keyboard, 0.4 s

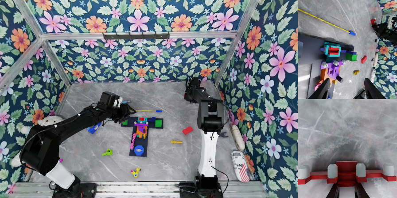R 293 866 685, 19 86 47, 92 0 -38, 23. L -110 740 477, 67 66 35, 67 -74 12, 56. Camera 883, -1 78 62, 100 1 0

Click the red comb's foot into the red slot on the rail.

R> x10 L> d40 f8 w22 k2 q2 l5
